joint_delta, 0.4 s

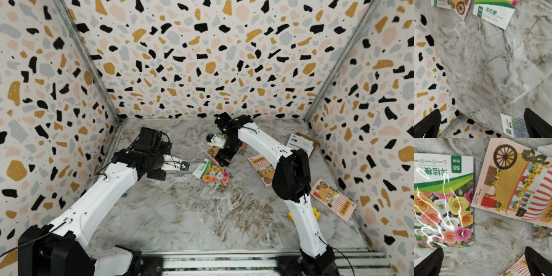R joints 31 137 127 -74 -1 -25, 420 -45 87, 9 7 -99, 83 -55 4, 94. L joints -16 78 62 -40 -1 88, 342 213 183, 55 -15 -82, -80 18 -57, 94. Camera -55 61 795, 64 -2 -77, -1 -100 1

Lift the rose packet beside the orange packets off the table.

R518548536426445531501 L500500504499499498501
